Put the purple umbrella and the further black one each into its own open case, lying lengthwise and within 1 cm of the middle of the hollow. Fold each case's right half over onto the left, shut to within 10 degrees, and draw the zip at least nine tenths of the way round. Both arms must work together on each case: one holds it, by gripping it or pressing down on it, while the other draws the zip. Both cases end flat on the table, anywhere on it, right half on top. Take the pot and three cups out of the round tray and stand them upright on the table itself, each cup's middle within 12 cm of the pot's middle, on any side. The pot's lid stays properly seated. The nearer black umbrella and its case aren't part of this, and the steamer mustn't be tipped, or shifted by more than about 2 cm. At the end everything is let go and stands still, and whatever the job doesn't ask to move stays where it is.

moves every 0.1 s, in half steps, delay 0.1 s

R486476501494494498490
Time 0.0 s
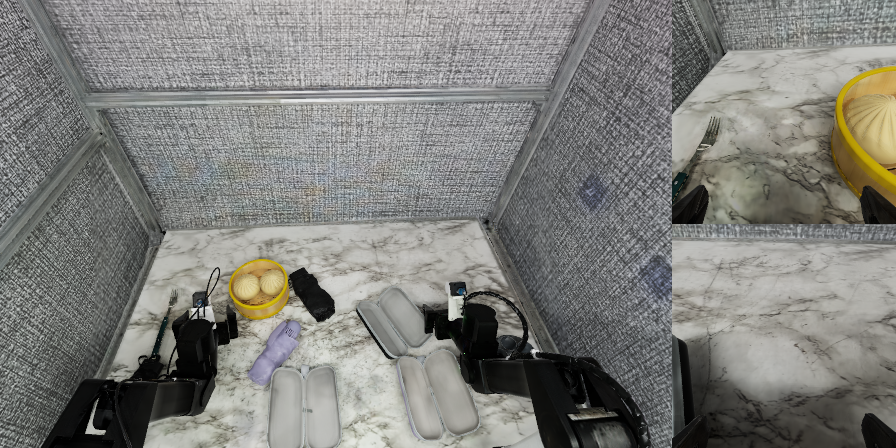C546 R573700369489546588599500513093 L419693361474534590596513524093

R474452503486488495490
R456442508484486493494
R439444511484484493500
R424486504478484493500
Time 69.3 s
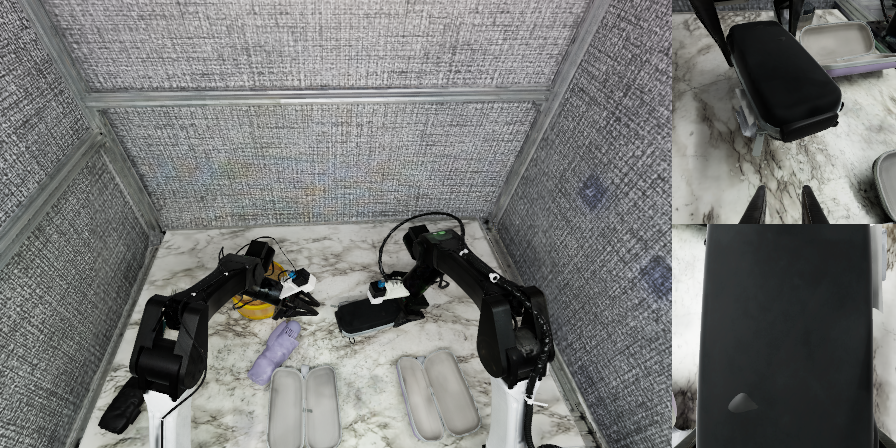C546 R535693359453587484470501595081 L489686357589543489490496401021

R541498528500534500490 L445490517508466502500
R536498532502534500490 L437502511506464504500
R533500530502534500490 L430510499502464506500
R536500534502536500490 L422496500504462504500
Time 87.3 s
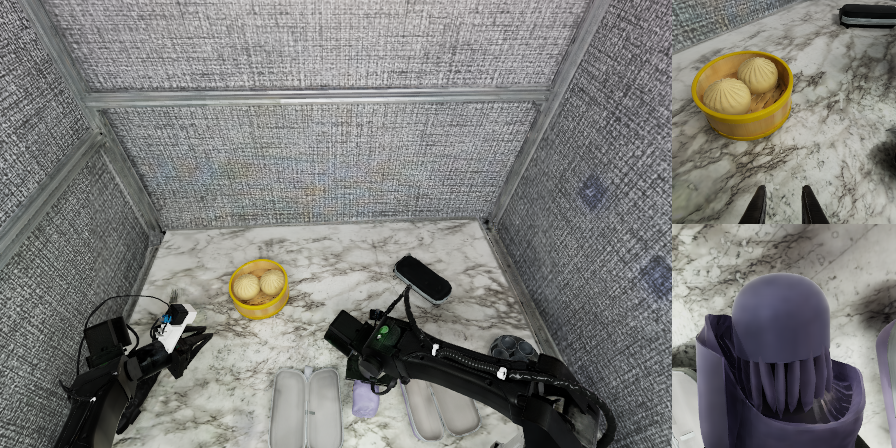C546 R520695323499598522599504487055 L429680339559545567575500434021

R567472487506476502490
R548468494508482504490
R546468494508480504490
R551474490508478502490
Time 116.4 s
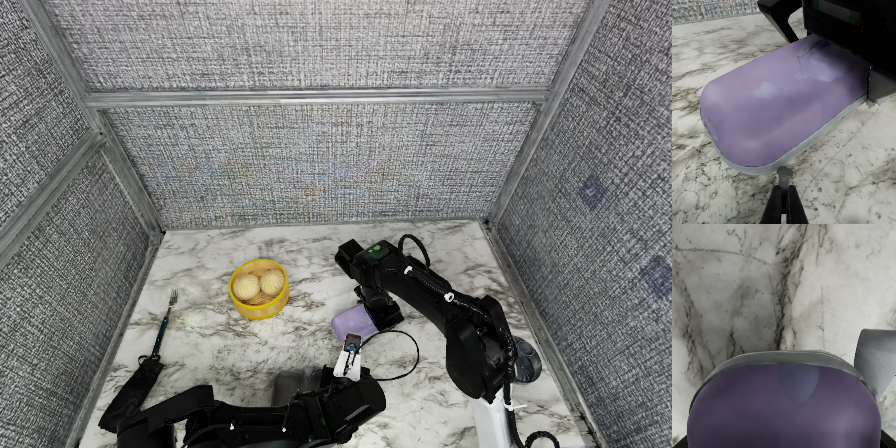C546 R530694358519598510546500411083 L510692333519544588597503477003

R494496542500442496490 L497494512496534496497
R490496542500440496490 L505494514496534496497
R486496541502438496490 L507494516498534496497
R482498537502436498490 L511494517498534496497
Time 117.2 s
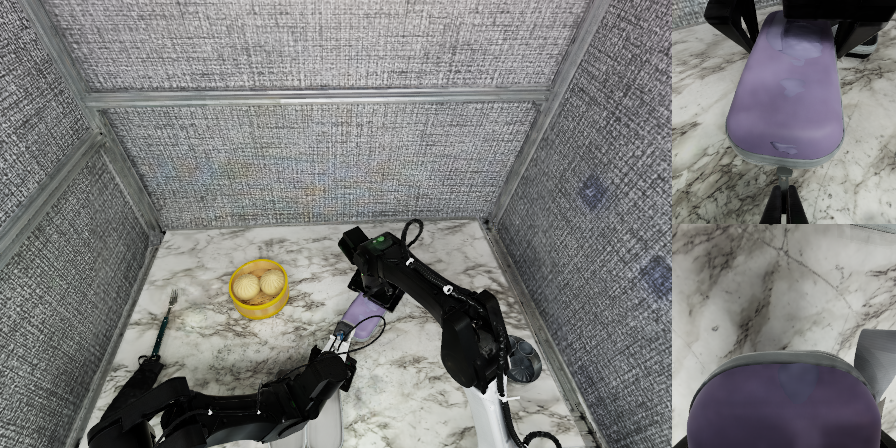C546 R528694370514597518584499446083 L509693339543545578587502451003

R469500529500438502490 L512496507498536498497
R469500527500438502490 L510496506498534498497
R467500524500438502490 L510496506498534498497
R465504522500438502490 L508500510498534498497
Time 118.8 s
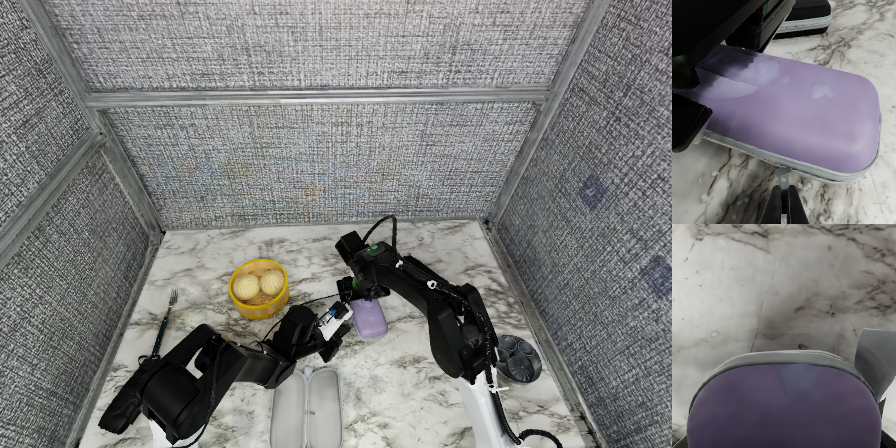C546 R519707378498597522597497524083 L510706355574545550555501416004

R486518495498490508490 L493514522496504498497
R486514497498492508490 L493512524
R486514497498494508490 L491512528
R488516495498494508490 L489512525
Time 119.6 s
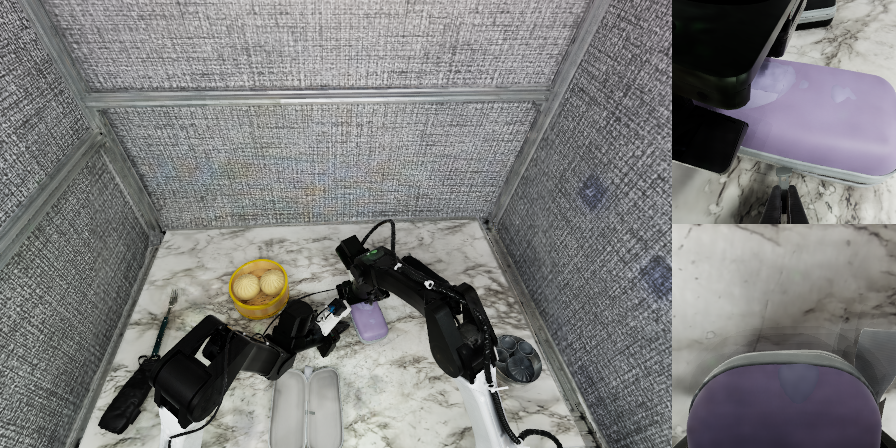C546 R519711378497597522596497529083 L509709359576545547552501415004

R488512497498498508490 L493510514
R490510496498498506490 L493508512
R490510496498498506490 L493508512
R490510496498498506490 L493508512
R490510496498498508490 L493508512
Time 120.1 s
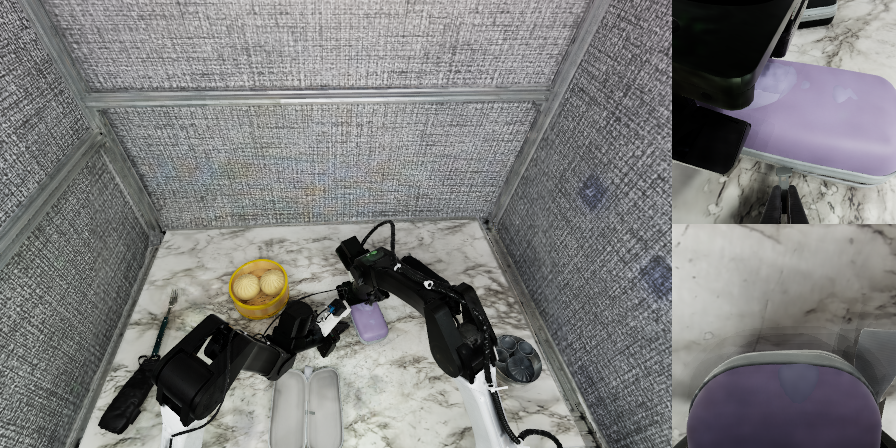C546 R519711378497597522596497529083 L509710359576544547552501415004

R488510495498498506490 L494508510
R490510496498498506490 L496508506
R490510496498498506490 L496508502
R490510496498498506490 L498508498
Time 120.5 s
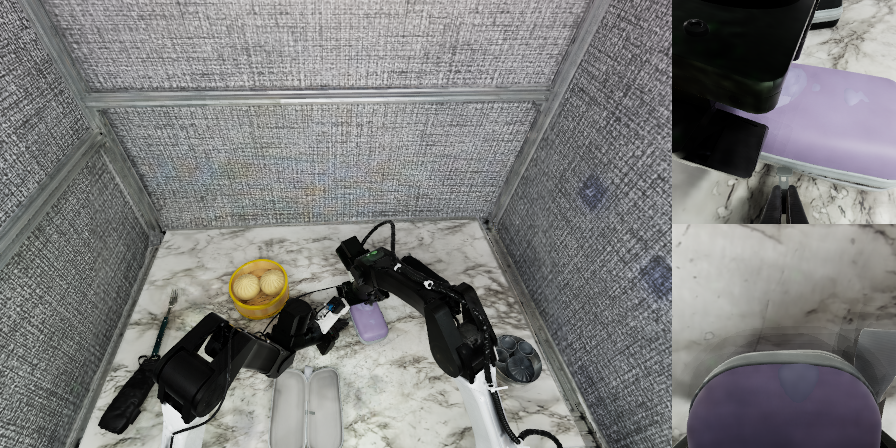C546 R519712378496597522596497529083 L509710361576544548553501415004

R492508496 L498506496
R492508496 L498506496
R494506496 L498506496
R494506496 L498506496
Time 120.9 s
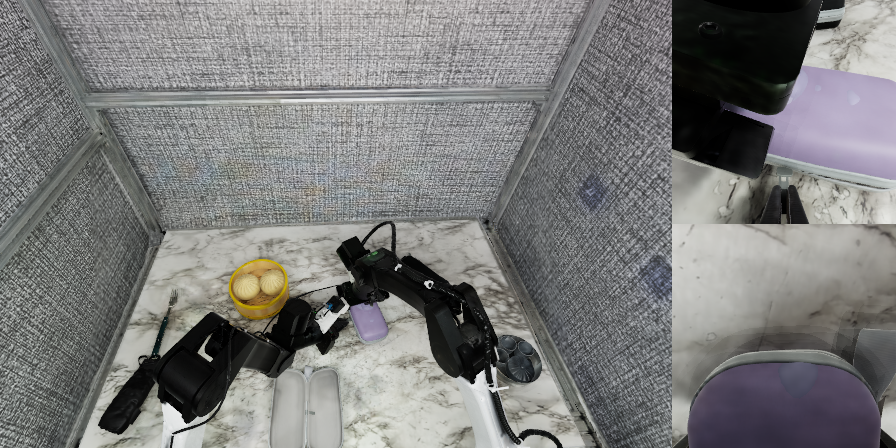C546 R519712378495597522595498530083 L509710361576544548553500415004

R496506496 L498506496
R496506496 L498506496
R496506498 L498506496
R496506498 L498506496
R496506498 L498506496
R496506498 L498506496
R496506498 L498506496
R496504498 L498506496
R496504498 L498506496
R498504498 L498506496
R498504498 L498506496
R498504498 L498506496
R498504498 L498506496
R498504498498502502514 L498506496498502502516
R498504498498502500511 L498506496498502502516
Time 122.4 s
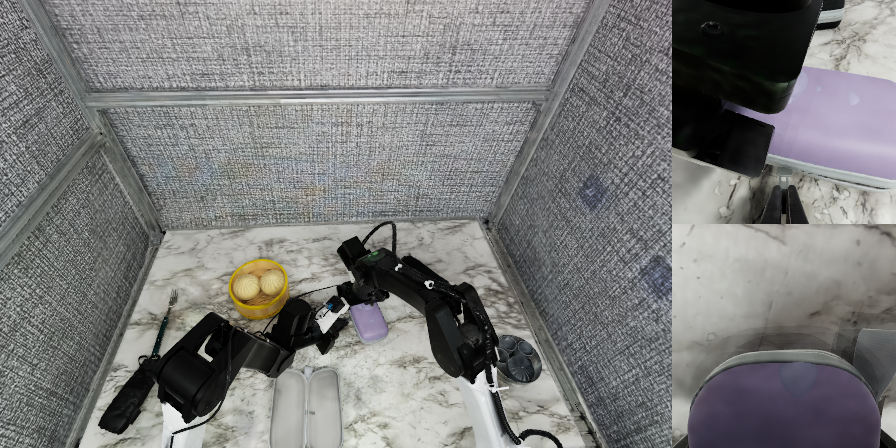C546 R519712378494597522595499530083 L509710361576544548553500415005

R498504498498500500510 L500504496498502502512
R512496505505500488500 L508484502506504496500
R516492507507498486500 L508484502506502496500
R516492507507498486500 L508484502506502498500
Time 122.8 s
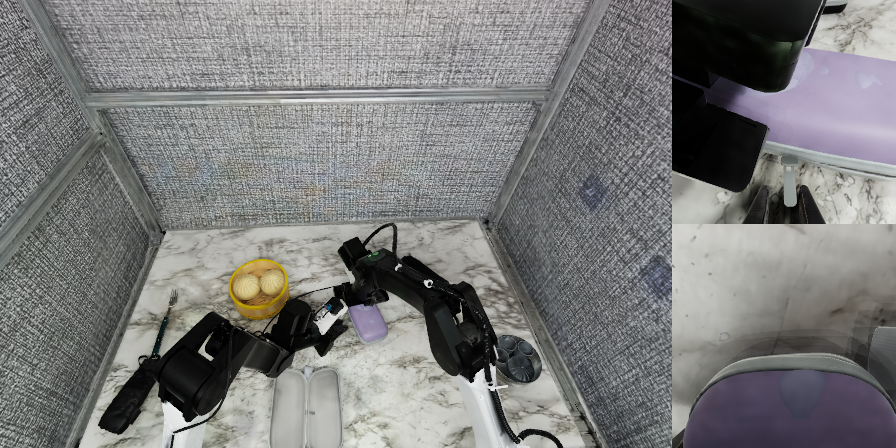C546 R516714377489598518596506528092 L507713360575547547554498416018

R515466513507498488500 L508484502506502498500
R513440517507498488500 L508484502506502498500
R507414530508500490500 L508486502
R504400540510500492500 L506484502
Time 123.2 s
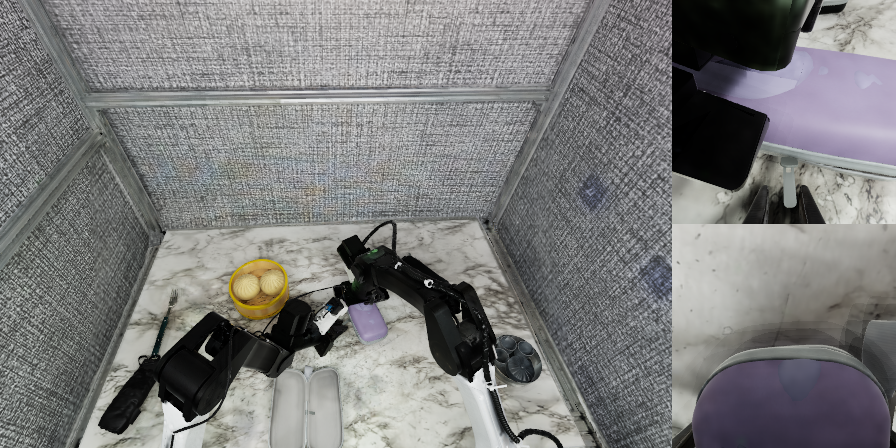C546 R516710377490598517596505529092 L507713360575547547554499416018

R508420532508500490500 L506486504
R517440521503500488500 L504486504
R523454511499500486500 L504486504
R534462510503500488500 L504486506
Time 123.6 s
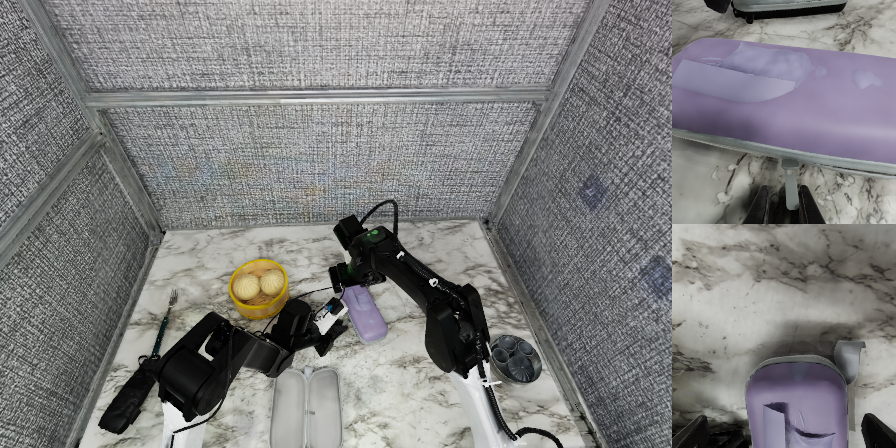C546 R513698383488597521595506529092 L507713360575547547554499416018

R544464508506500490500 L504486506
R564468503510500492500 L504486506
R578462502516502495500 L504486506
R586448504526502499500 L504486506
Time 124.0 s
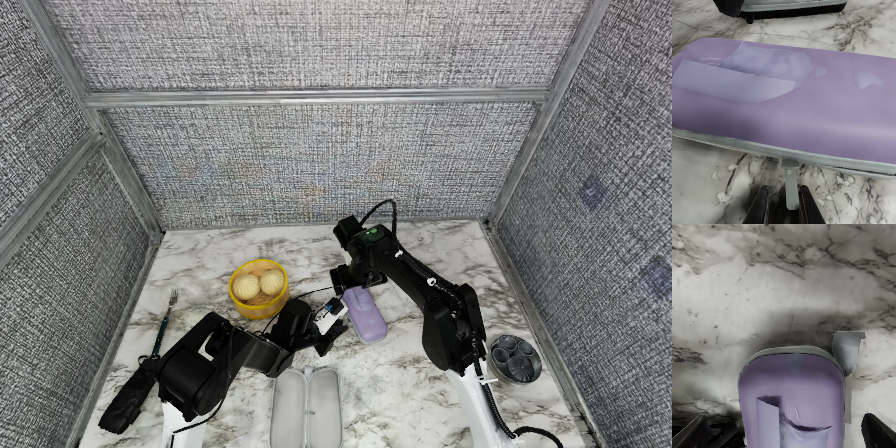C546 R516700380491598515595504530092 L507713360575547547553499415018

R580434512536502504500 L502486506
R564440495538500506500 L504486504
R547448484540500506500 L504488504
R540456470542500506500 L504492502
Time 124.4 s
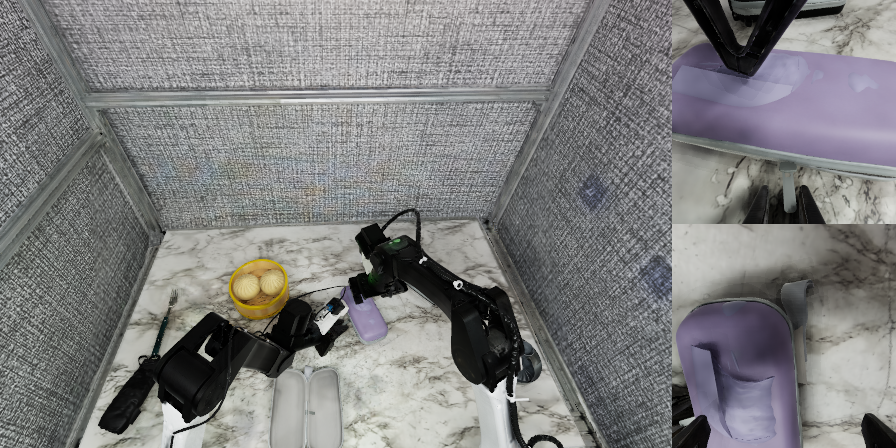C546 R528699373490598519596503529092 L508712360575547547553500415018

R534458466544500506500 L502496502
R532456470544502506500 L502496502
R521454473544502506500
R513456475544502506500
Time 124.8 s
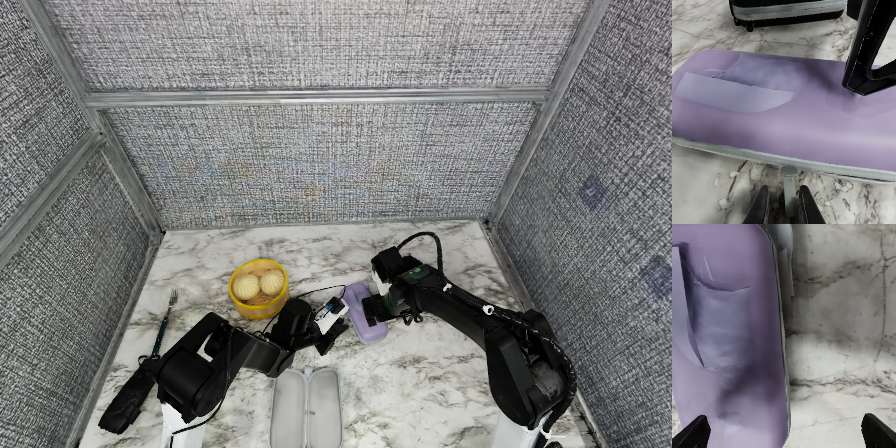C546 R534700361488595528595503530092 L508711361575546547553500415018

R510458492538504504500
R498462498532506504500
R488466505530508503500
R492472504526508501500
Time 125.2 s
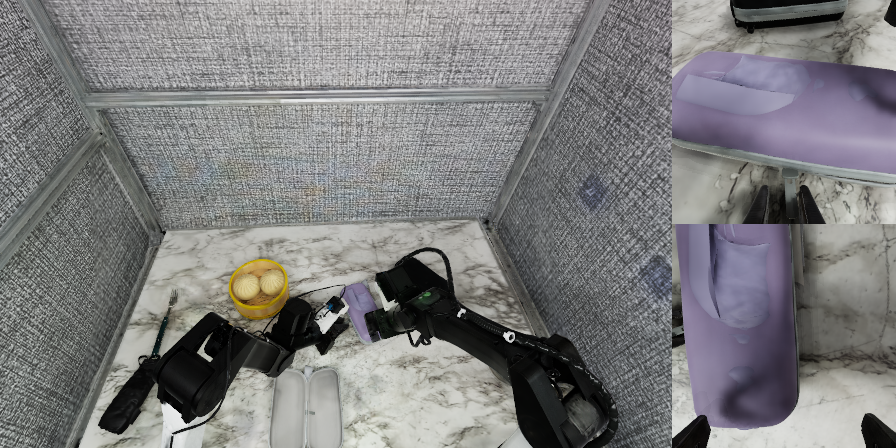C546 R534700354485592536595503532092 L508711361575546548553500415018

R490472506522508501500
R489466515522510501500
R487468515520510501500
R489470513518508501500
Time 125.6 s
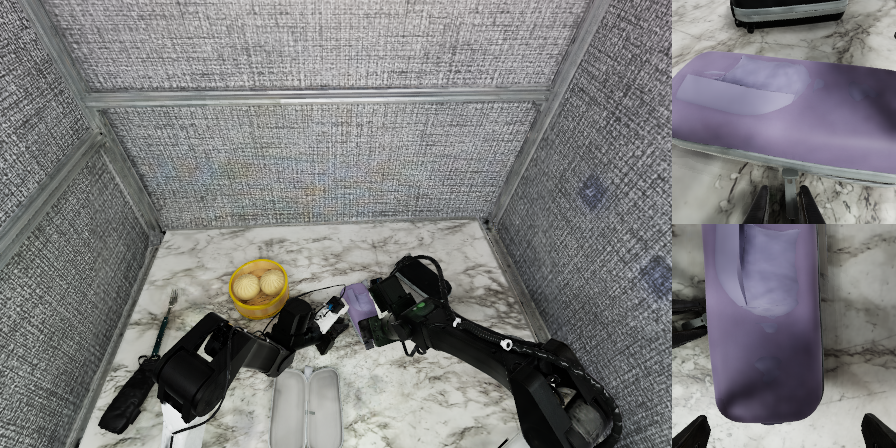C546 R530700351484591538594502533092 L508711361575546548553500415018

R493474516518508501500
R495476518518508501500
R493476516516508499500
R495480514516508499500
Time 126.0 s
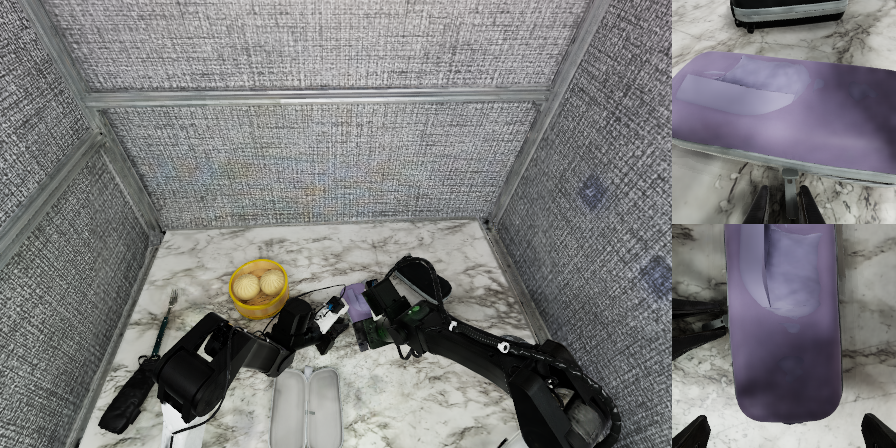C546 R527700350484590540594503533092 L508711361575546548553500415018

R499482516514508499500
R505482518514508499500
R509482520514508497500
R509482520514508497500
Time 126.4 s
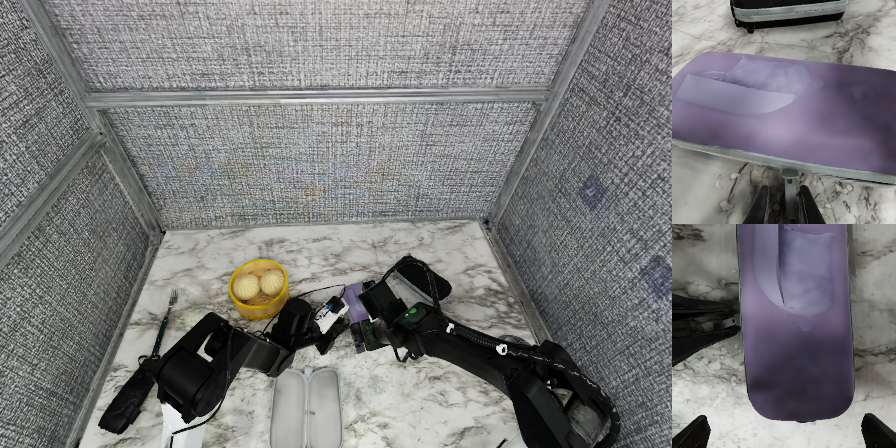C546 R525700349483590540595503532092 L508711361575546548553500415018

R509482520514508497500
R509482520514506497500
R507484518512506499500
R505486512508504500500
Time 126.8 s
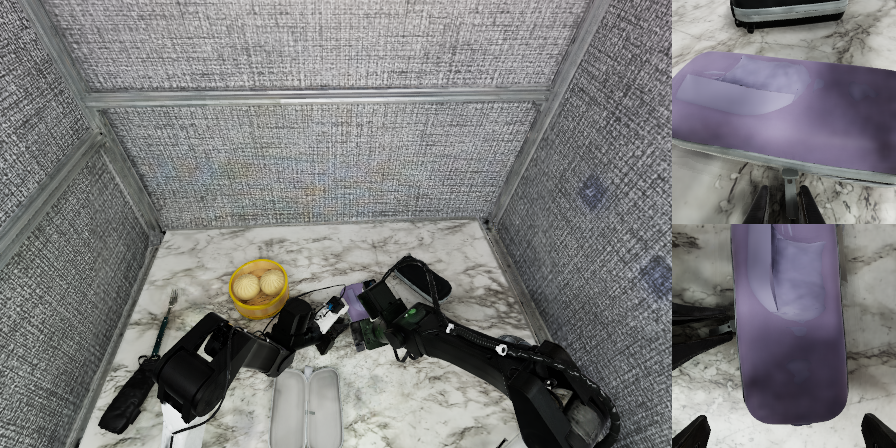C546 R526699350485589543595501531092 L508711361575546548553500415018

R504488508506502500500
R502490504
R502492502
R500492500
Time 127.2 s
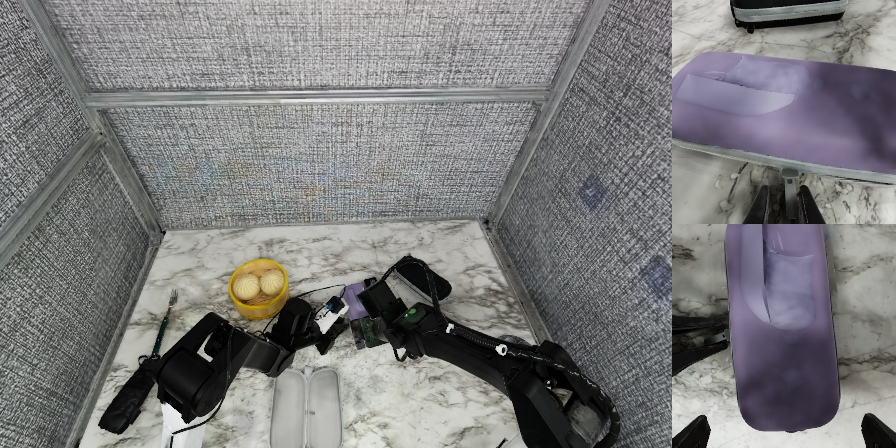C546 R526699352487588546596499529092 L508711361575546548553500415018

R500494500
hold
hold
hold
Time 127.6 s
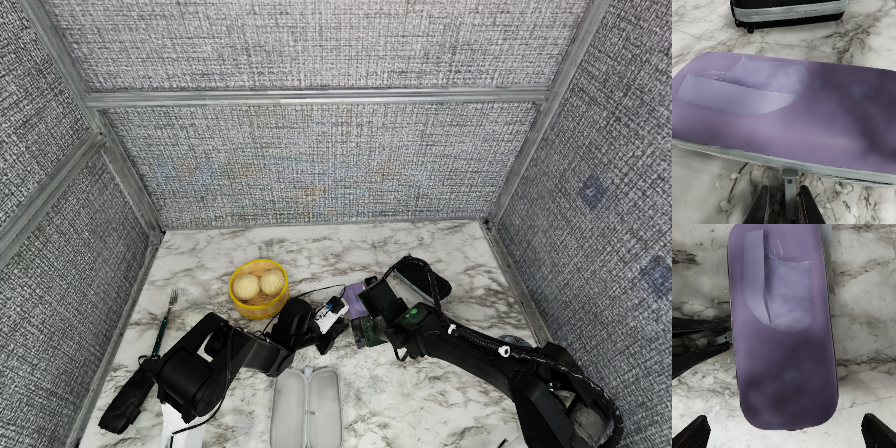C546 R526698352486587546596500529092 L508711361575546548553500415018

hold
R502510510498490500500
R501520520498480500500
R497520518498482500500
R495520512496486500500
R490534506496490498500
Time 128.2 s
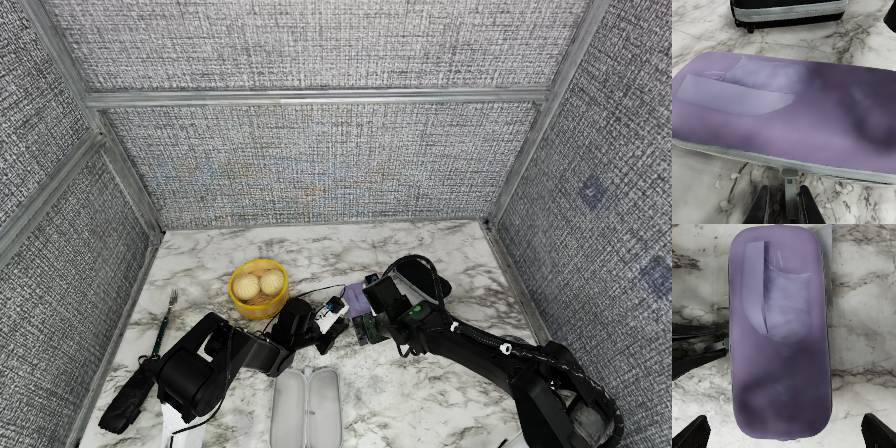C546 R527697354483587547594500534092 L508711361575546548553500415018

R490546508494492498500
R491556512494496498500
R491558512494496500500
R494544510
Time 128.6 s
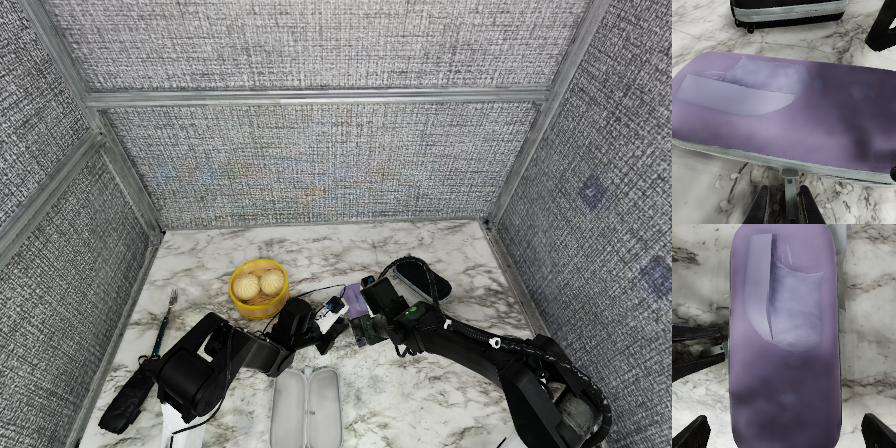C546 R525702355483587546593499537092 L508711361575546548553500415018

R494536510
R494532508
R494536508
R498534504
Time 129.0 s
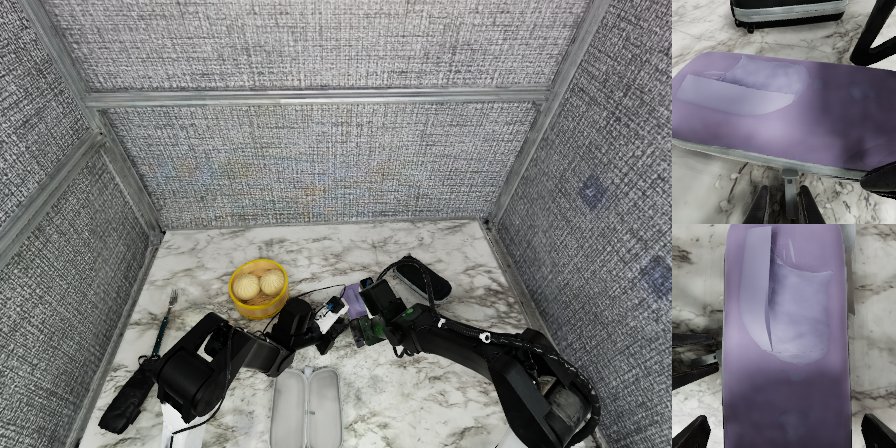C546 R525705356482587546593500537092 L508711361575546548553500415018

R498534504
R498534502
R498538502
R500538502
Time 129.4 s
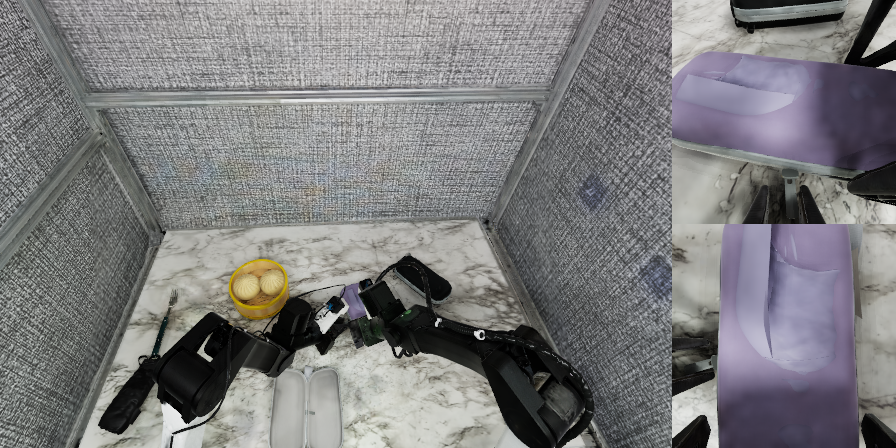C546 R524707357482587546593500537092 L508711361575546548553500415018

R500532502
R500524500
R500522500
R500522498
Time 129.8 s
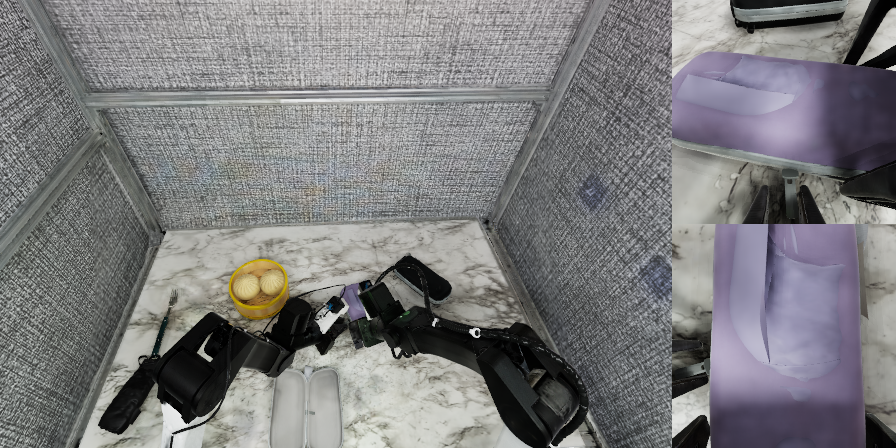C546 R524709357482587546593500537092 L508711361575546548553500415018

R500522498
R500518498
R500512498
hold
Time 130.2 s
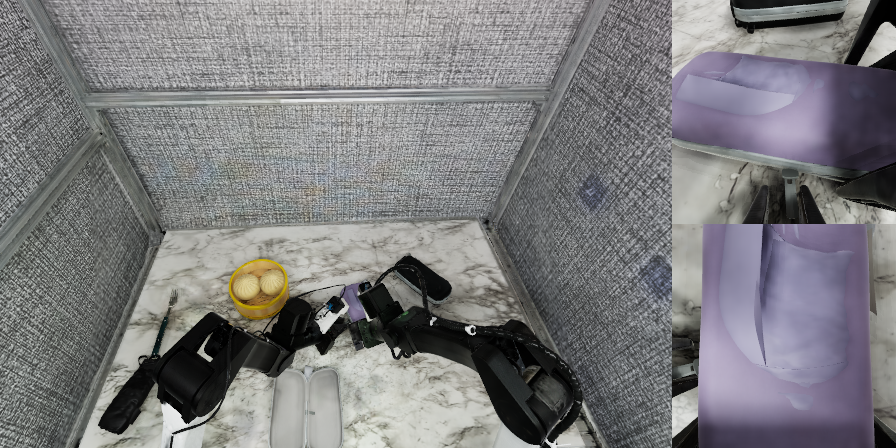C546 R525711357482588544593500537092 L508711361575546548553500415018

hold
hold
R500500500500500500460 L500502500498500500482
R500500500500500500460 L500502500498500500482
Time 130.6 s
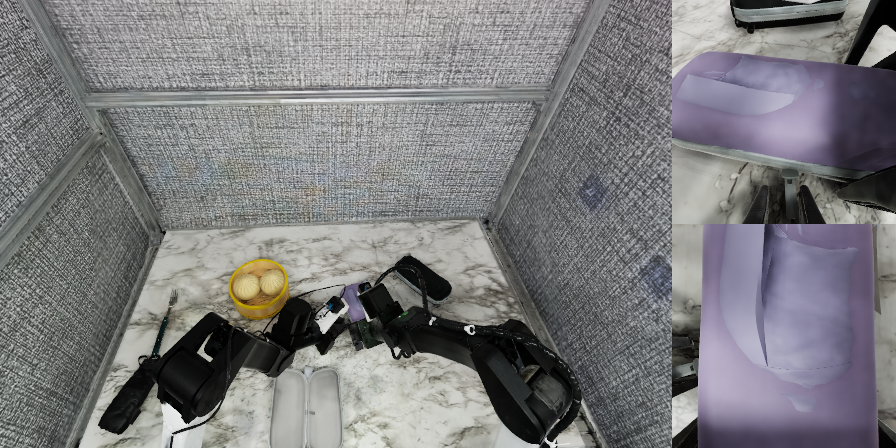C546 R524712357482588544593500538088 L508711361575546547553500415012

R500500500500500500460 L498500500500500500494
R500500498500500498460
R500500498500500498460
hold
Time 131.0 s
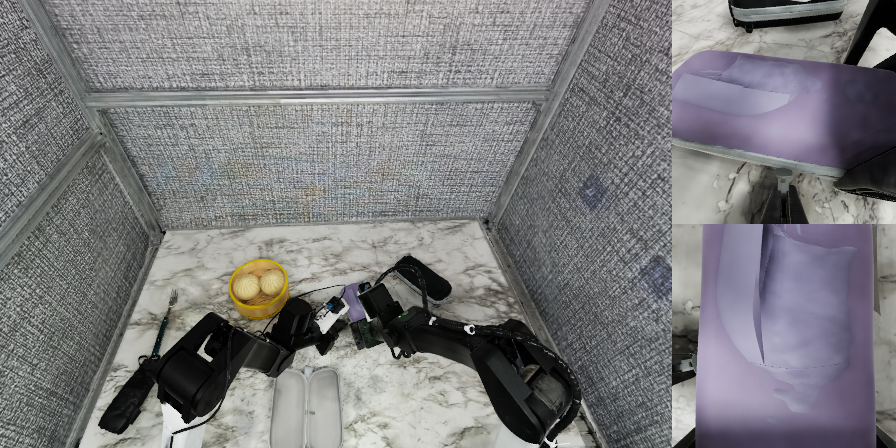C546 R524712357482588544593500538083 L508711360575546547553500415003

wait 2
R500482498 L500484502
R502466500500498500490 L500466502500502498497
R506446502500488500490 L495446514500508498497
R512426507502476500490 L493428526500514498497
R515414511506464498490 L486414537504518496497
R515408511508458498490 L478410543506520494497
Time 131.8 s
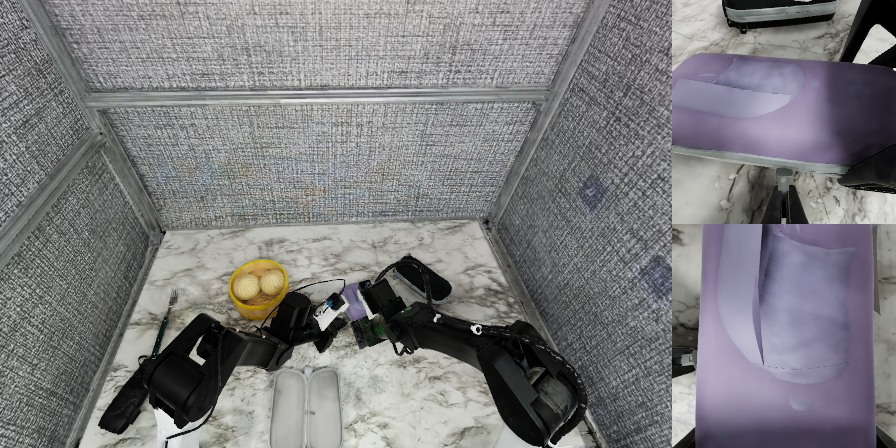C546 R525708357478589541591503542083 L508707361577548542549497413003

R516420503506452498490 L468420536506520496497
R516432495502450498490 L462432530502520496497
R519446489500448498490 L457446524502518496497
R521454485500448498490 L451454520502518496497
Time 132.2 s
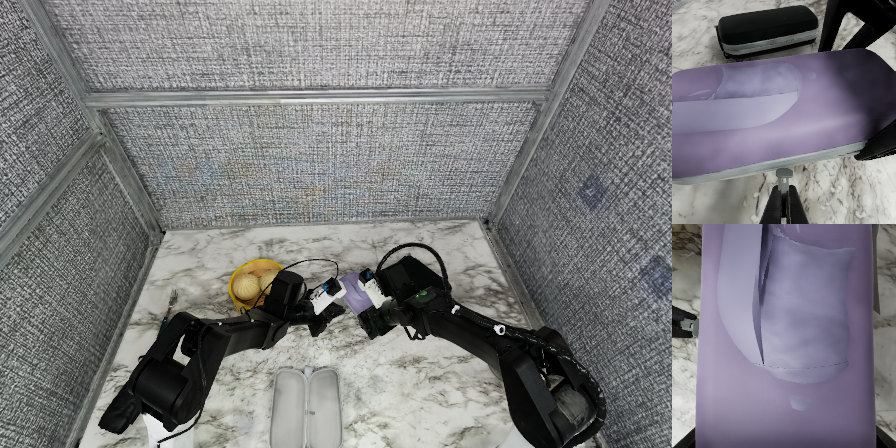C546 R526699360470588537580502561083 L506698364582547532537498407004

R523462481502448498490 L447462513502520496497
R527468481502448500490 L445468509504520496497
R527470483504448500490 L452470506504522496497
R527474485504446498490 L462474498504524494497
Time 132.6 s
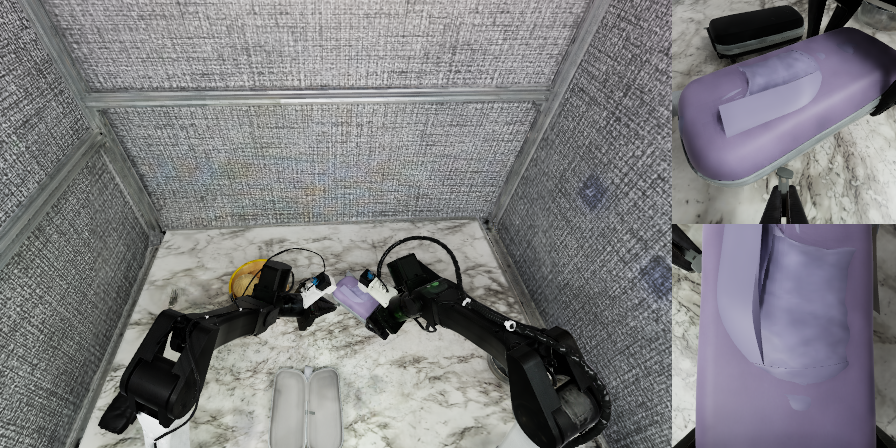C546 R529697358461588528562503578083 L500696364585548522527497404003

R523474487504446498490 L478476493504528494497
R521480487504444498490 L490482490504532494497
R519488485500444498490 L499490488500532494497
R517498481498442498490 L505500484498532494497
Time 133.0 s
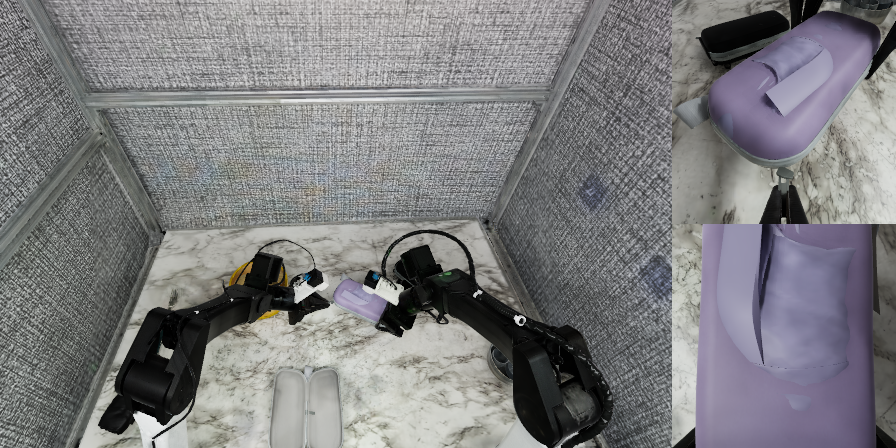C546 R532693359454587521542501591083 L497692364587547514516500401003

R513500477496440498490 L505504482494532494497
R509498474496438498490 L505504482494534494497
R505496476498438498490 L505502484496534494497
R505496476496438498490 L503502482494534494497
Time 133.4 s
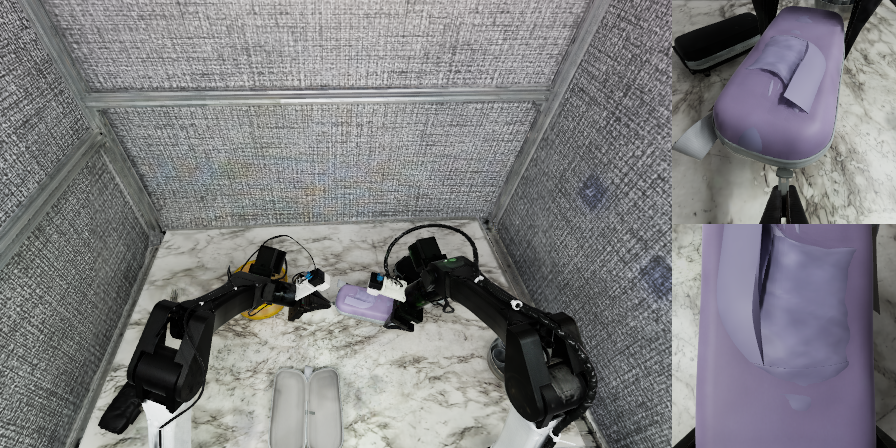C546 R535693360451586510519500598083 L498692364588547502502501400003

R503498474496438498490 L503502478494532494497
R503498476494438498490 L507504476492532494497
R501498474492442498490 L513504475490532494497
R499496476490446500490 L517502475490530494497
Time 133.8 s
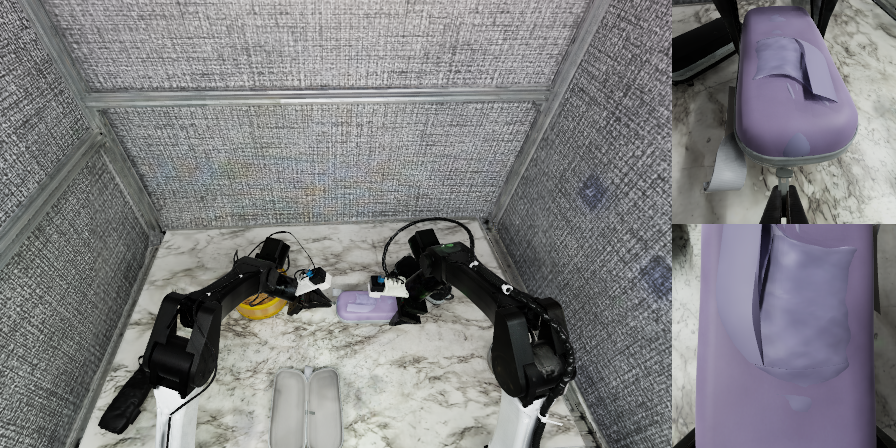C546 R535694362451587499492497600083 L498692364587548491489502401003

R497496472490454500490 L517502473488526493497
R498496466488468499490 L514502469488518491497
R500494462488480499490 L511500471486512491497
R500492464486488499490 L509500474486508491497
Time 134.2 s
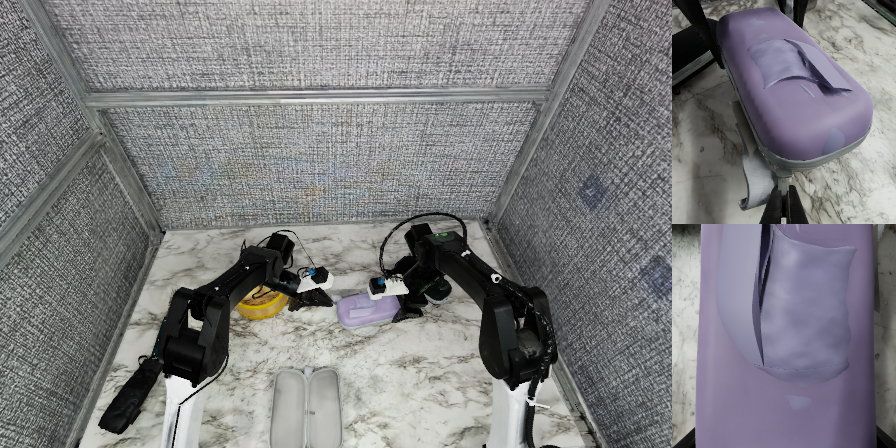C546 R535694363452587490473496596083 L499692364585549483479503402003

R500492468486492499490 L509498480488506491497
R499492472488494499490 L507498486488504491497
R499492472488496499490 L507498488488504491497
R497494474490496500490 L506498490490502492497
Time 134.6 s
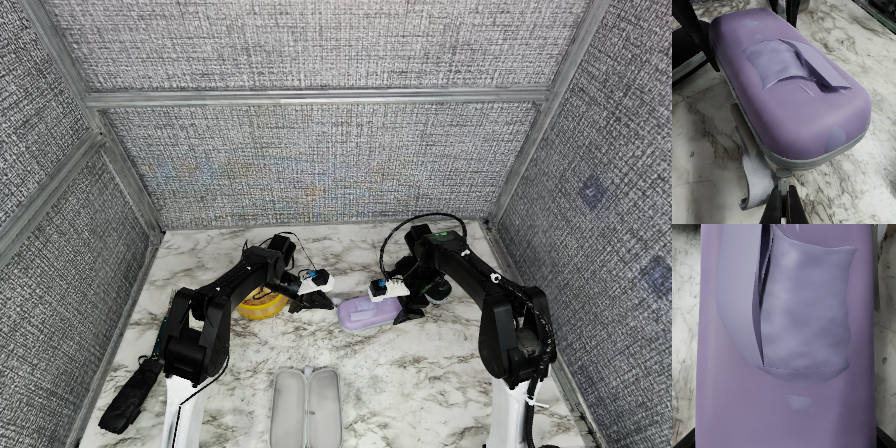C546 R535694362453587488471497596083 L500692362585549481477502403003

R497494480492496500490 L506498494492502492497
R495494486494496502490 L504496496494502494497
R494496492 L504496498496500494497
R492496494 L502496502
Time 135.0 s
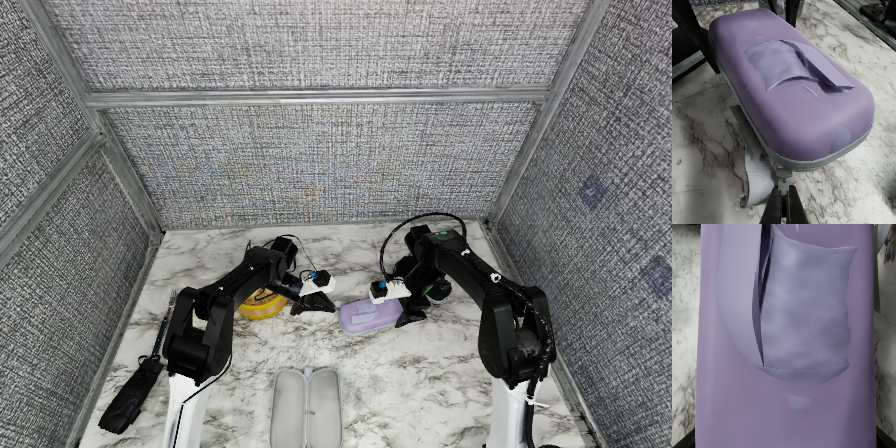C546 R536694359454587484470502595083 L501693360586546477475498403003

R492496496 L500496502
R494496498 L500496502
R494496498
R496496500
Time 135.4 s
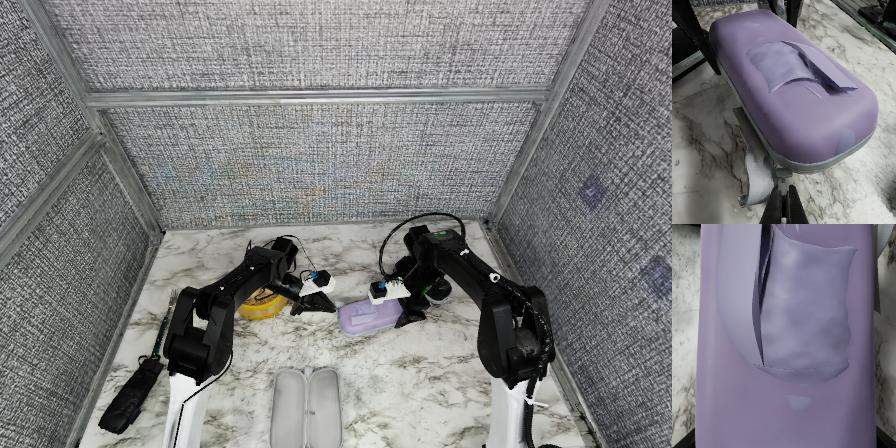C546 R536694359454587483469502595083 L501693360586546477475498403003

R496496500
R496498500
R496498498
R496498500
R496498500
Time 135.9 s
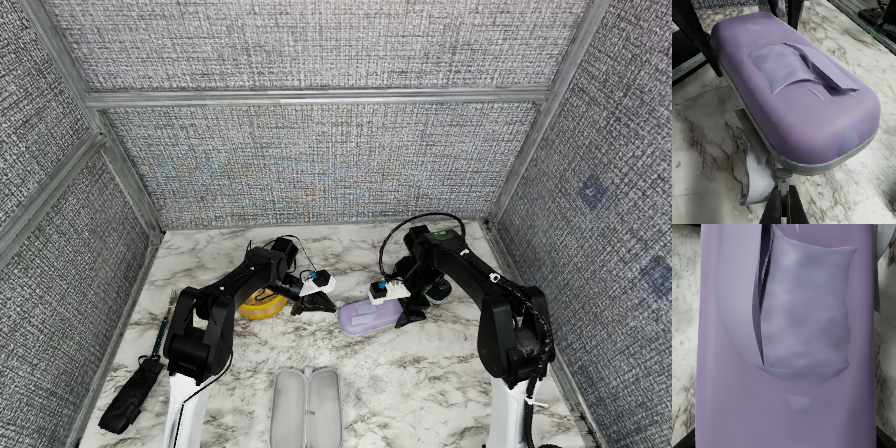C546 R536694359454587483469502595083 L501692361586545477475498403004

hold
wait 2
L496500500500500502519
L496500500502500502519
L496504500502500504514
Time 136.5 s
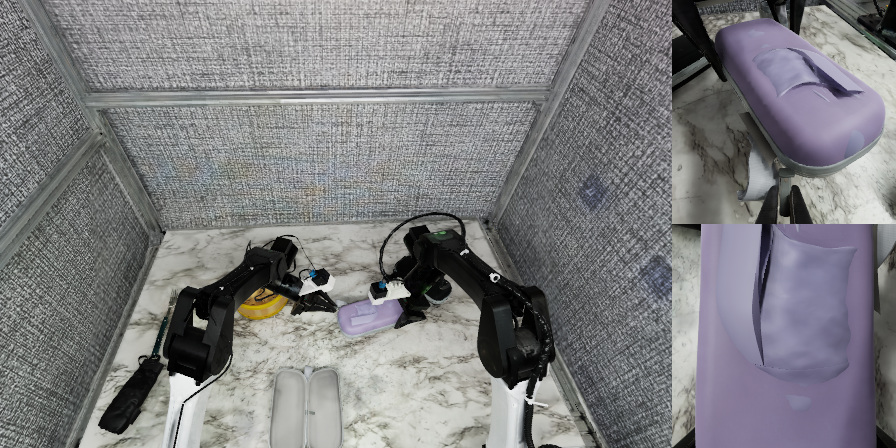C546 R535693358453586482467502594083 L501691361588542477476499403014

R502502506502506498490 L498514494502502510500
R504502508502506496490 L500516492501502512500
R504502508502506496490 L498516494501502512500
R504502506502506496490 L478508499501500512500
